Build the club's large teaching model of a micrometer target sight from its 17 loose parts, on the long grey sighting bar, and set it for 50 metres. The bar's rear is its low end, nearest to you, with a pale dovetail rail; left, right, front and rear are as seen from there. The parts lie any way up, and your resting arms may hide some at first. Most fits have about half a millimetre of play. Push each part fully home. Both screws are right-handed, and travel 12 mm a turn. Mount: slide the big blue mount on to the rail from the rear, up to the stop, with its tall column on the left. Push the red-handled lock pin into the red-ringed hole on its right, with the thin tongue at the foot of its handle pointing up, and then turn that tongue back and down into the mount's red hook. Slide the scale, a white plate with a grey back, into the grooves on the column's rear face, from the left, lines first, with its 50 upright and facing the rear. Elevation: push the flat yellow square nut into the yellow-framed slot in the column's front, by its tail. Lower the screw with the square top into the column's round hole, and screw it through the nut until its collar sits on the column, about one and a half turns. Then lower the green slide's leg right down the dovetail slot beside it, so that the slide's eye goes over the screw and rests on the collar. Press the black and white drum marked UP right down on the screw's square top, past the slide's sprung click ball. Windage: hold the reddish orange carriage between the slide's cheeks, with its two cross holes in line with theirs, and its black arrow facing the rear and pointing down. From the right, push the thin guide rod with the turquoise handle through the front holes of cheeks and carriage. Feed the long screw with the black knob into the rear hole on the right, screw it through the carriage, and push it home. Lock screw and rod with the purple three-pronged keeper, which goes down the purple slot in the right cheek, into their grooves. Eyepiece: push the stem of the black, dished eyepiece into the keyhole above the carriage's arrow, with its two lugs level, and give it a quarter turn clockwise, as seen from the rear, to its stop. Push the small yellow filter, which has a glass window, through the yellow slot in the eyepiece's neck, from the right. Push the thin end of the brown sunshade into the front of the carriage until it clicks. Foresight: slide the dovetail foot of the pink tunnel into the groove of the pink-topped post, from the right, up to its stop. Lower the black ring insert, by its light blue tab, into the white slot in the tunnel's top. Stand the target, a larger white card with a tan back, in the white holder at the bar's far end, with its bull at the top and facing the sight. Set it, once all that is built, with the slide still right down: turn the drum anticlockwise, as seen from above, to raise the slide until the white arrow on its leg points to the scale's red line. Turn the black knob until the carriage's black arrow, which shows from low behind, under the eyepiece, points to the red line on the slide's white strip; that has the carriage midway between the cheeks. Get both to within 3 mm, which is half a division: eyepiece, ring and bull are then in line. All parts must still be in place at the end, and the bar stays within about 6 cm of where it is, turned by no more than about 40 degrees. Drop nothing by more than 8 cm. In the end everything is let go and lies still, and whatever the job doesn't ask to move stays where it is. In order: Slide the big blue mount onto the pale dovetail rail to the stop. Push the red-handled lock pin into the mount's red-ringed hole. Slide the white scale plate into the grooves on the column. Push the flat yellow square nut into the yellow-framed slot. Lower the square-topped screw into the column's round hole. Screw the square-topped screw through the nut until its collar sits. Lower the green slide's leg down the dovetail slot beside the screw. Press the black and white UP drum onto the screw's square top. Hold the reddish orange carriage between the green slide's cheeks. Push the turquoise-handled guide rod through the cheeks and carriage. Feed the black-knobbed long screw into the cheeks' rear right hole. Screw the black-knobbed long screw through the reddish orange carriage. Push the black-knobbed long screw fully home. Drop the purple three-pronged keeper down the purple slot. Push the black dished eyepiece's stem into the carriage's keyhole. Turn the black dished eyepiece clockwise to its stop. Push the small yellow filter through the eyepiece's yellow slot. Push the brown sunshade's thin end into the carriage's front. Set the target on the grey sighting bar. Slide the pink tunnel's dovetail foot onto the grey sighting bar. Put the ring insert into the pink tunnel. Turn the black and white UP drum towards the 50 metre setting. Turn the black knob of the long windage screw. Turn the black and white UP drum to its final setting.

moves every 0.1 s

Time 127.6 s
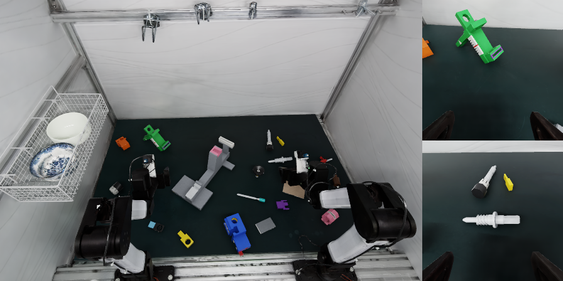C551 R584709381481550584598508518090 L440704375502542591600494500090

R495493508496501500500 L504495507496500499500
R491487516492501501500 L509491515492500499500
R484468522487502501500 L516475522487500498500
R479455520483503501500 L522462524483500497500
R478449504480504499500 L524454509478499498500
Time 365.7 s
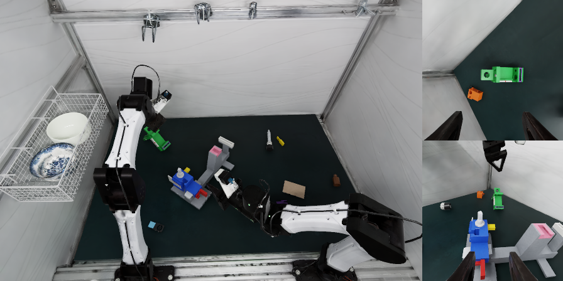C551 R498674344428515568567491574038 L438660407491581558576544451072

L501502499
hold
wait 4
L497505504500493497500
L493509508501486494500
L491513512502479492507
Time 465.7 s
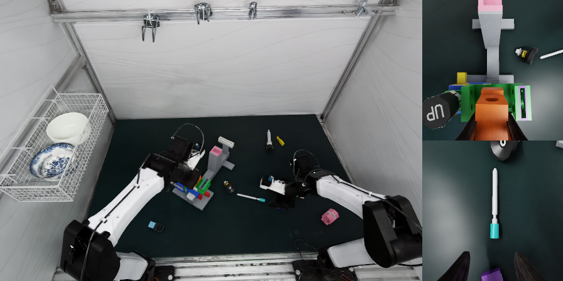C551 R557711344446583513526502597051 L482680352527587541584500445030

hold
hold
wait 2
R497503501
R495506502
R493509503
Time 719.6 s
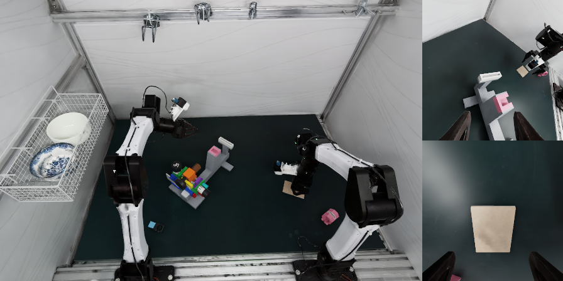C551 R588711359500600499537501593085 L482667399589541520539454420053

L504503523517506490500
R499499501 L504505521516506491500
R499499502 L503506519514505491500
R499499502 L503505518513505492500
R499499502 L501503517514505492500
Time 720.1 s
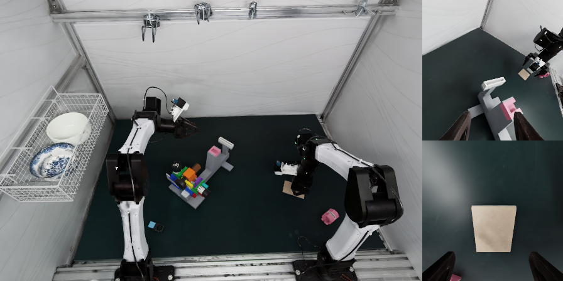C551 R588711359500600499537501593085 L483669403592533519532459415053

R499499502 L500502518515505491500
R499499502 L499500516514505492500
R499499502 L500500513512504494500
L501500511510503495500
L501499510510503496500
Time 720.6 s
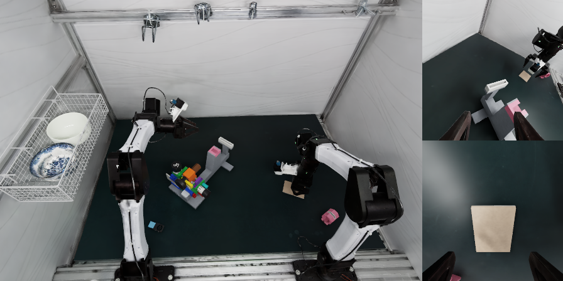C551 R588710359500600499537501593085 L483670405594528519529463412053

L501499510509503496500
L501499509508502496500
L501499509508502497500
L500498507507501498500
L500497505505501499500
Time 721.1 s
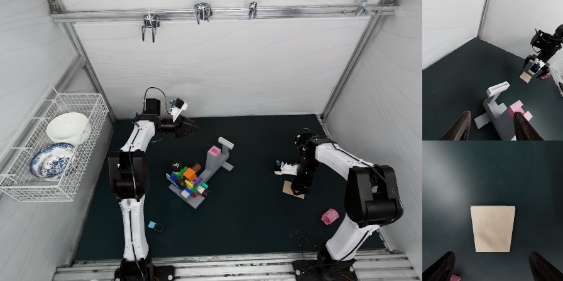C551 R588710359500600499537501593085 L483670406595524519526466410053

L500498504503500500500
L500499503
L500498502
L500497501
L500497501
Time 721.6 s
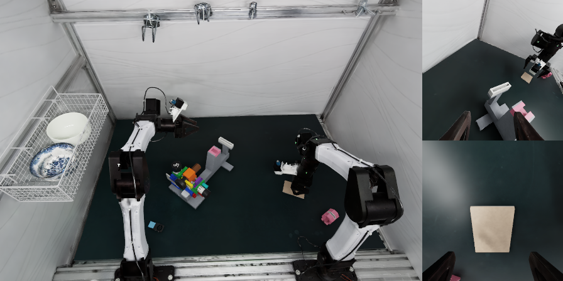C551 R588710359500600500537500593085 L483670407595523519526468409053

L500498501
hold
hold
hold
hold
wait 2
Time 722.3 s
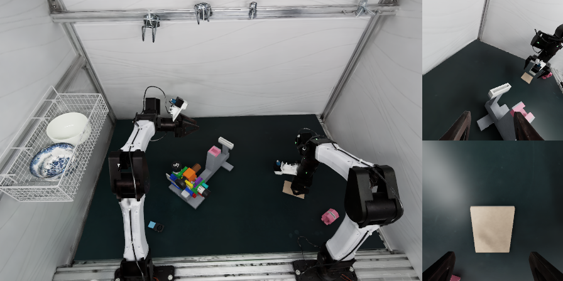C551 R588710359500600500537500593085 L483669407595523519526469409053

hold
R500504500
R501508500
R501513499
R501517497
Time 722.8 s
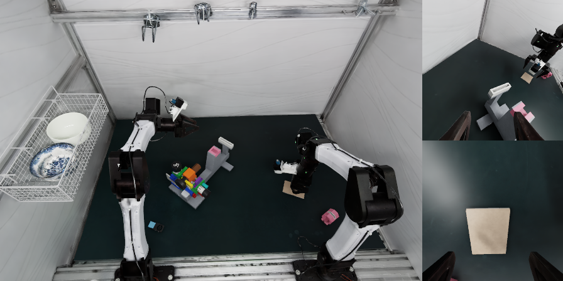C551 R588711361499600502537498593085 L483670407595524519526469409053

R501521494497500500500
R501522494496500500500
R501520494496500500500
R501520493496500500500
R501519492496500500500
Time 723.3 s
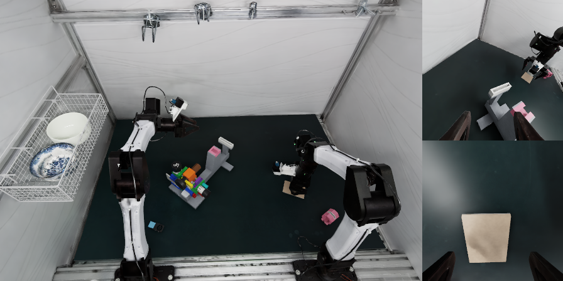C551 R588714361499600503537498593085 L483670407595524519526469409053

R501520492496500500500
R502521492496500500500
R502521492496500500500
R501518492496500500500
R502515492496500499500
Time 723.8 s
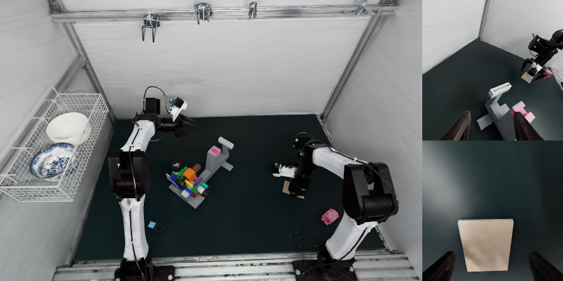C551 R587717361499600503537497593085 L483670407595524519526469409053

R502513492496500499500
R502512491495500499500
R502512490495500499500
R502512490495500499500
R502510491496500499500
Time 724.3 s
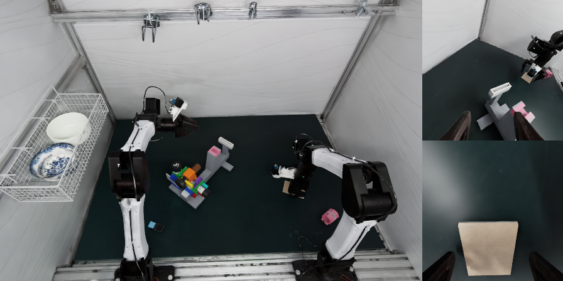C551 R588719360499600502537499593085 L483670407595524519526469409053

R502506495
R501502498
hold
hold
R501500500500500500461
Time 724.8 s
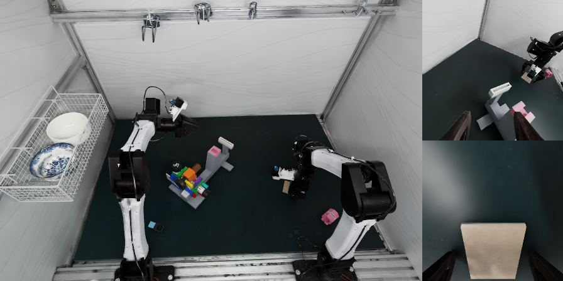C551 R588720359499600500537501593076 L483670407595524519526469409053

R501500500500500500461
R501500500500500500479
R501500500500500500488
R501500500500500500488
R501500500500500500488
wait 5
R500488501 L508494493504502501500
R500476501 L516489487508503502500
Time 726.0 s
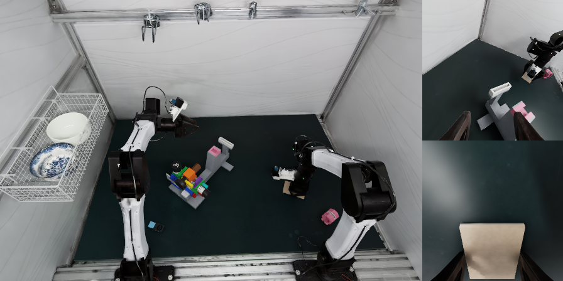C551 R588720359499600499537501593059 L483670407595524519526469408053

R496461502502503502490 L520477476514504503500
R492448504504507505490 L524463465520505503505
R487450503505512508490 L522448460525506502509
R483458501504516511490 L518441461527505501507
R482470498501516511490 L512451467524504501500
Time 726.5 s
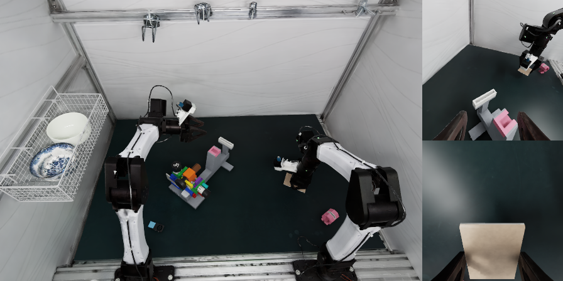C551 R586708361495600503545500589059 L492661395596524517520487403061

R481476498500517512490 L511463467521503501505
R479475500501517513490 L513472465519503502505
R479474502502517513490 L514474463517503502500
R478472504503517514490 L515471460519504502505
R477471505503517514490 L514470458521503501505
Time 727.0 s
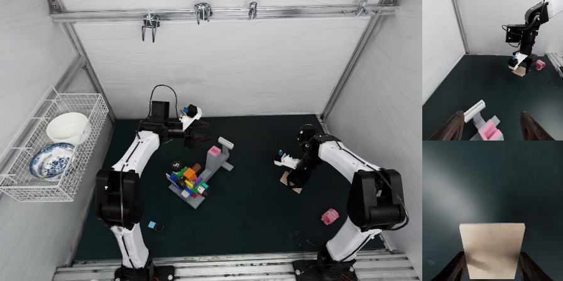C551 R581704360484599502561508579059 L498653382596523516515506401069

R477472504503517514490 L514472456520503501500
R477472504502517514490 L515476456521502502506
R477471504502517514490 L516479458521502502506
R477471504501516514490 L516483458521501502500
R477470504501516515490 L517486459521500501507
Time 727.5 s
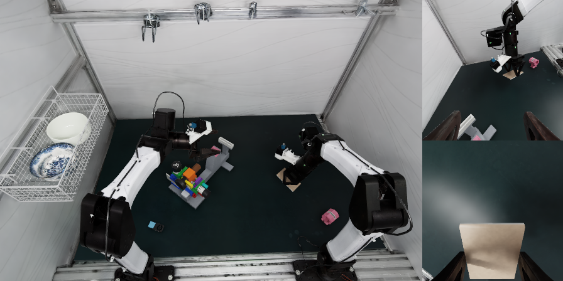C551 R576699360473596505574518565059 L505647365596523515508526404077

R477469504501516516490 L518488460522499501507
R477469504500516515490 L517489463522499500500
R476467504500516516490 L519489466523497499507
R475466504499517517490 L521490468524495498507
R477468502499514515490 L518491475521494498500
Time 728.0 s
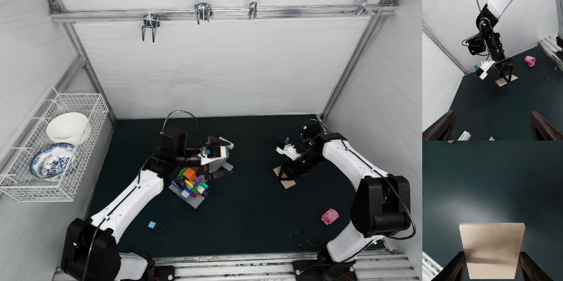C551 R571694360461592507582531548059 L515647348596522517504547412088

R475466502498516517490 L520487480523491496500
R474464502497517518490 L523484484525489493500
R472460501496518520490 L529481485526487491500
R470458501495519521490 L531475489526486488500
R470456500493518522490 L526472501522485488500
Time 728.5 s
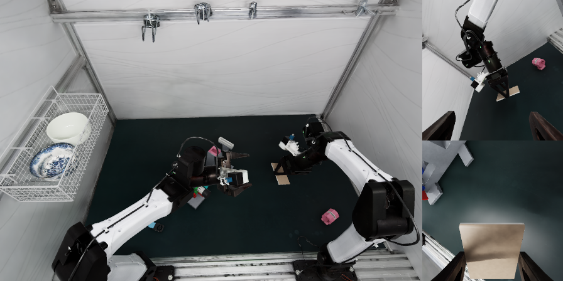C551 R565687360448585509584549525059 L529646339596514526510568427088

R470456498492518523490 L521473509517486489500
R470455497491517523490 L511480514510489491500
R471454496490516523490 L502484512507491493500
R471452495490515523490 L497481507506494494500
R471452495489514523490 L496479502505496494500
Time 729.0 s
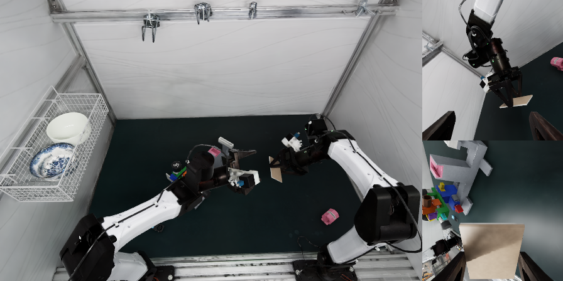C551 R558678359433574510574567498059 L534645342593508535518573435088

R472451493488513523490 L496482500504497495500
R473450492487512523490 L497482499504498495500
R475449491486511523490 L497484498503499495500
R475448489486510523490 L497486498502499496500
R476448488485509523490 L497489498502500497500
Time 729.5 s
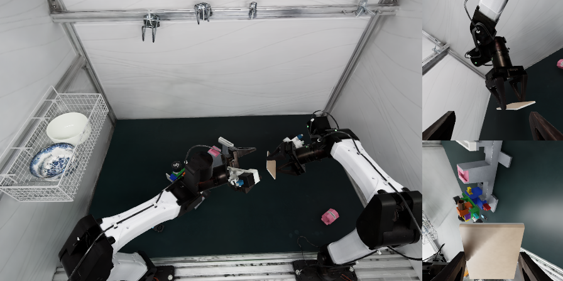C551 R553669357422561509557577473059 L534642342593504536522575437088

R477447486484508523490 L499495498
R479447486484507522490
R481449486485505521490 L500503500
R484456487490503517490 L500503500
R485460487492501515490 L500503500
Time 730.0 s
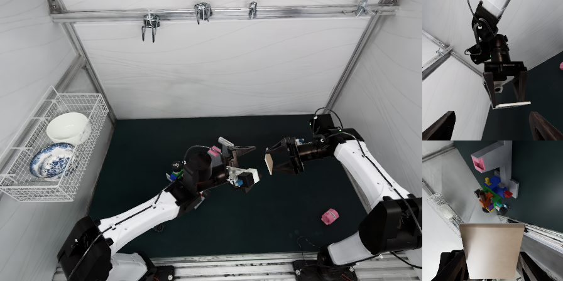C551 R548658354411546507536578448059 L533640342593501537523575438088

R487463487494500513490 L500503500
R488464488495500512490 L500503501
R489465489497499511490 L500503501
R490467490499499510490 L500503501
R490468490499498510490 L500503501
